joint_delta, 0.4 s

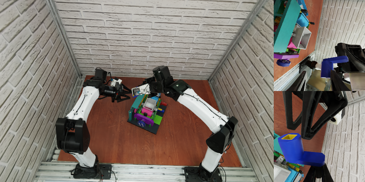R joints 41 106 109 -41 -10 -76, 384 59 305, 47 63 -61, 65 22 73, 13. L joints -4 95 84 -53 66 -37, 346 123 280, 11 -93 -36, 19 -34 92, 42. Camera -111 93 905, 61 -2 -79, 2 -100 4

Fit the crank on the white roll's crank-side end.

R500500500499500500487 L481484475600490430501
